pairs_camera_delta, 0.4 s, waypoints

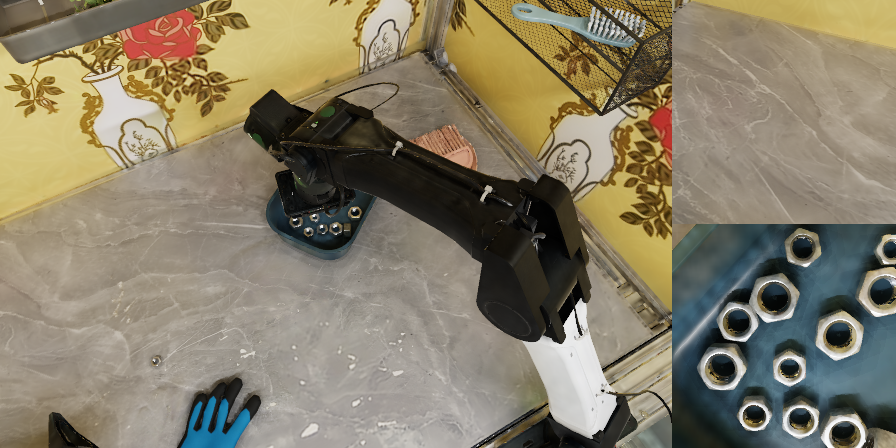R -36 -35 730, -8 22 97, 96 -26 14, 34. L -385 278 568, -59 -59 54, 76 -63 15, 90. Camera 744, -2 -46 -89

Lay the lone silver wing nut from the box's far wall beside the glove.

R: position x=+41 y=-50 z=+8 rotation rx=+0.6 ry=+7.3 rz=+13.1 grip=+5 | L: position x=+0 y=+0 z=+0
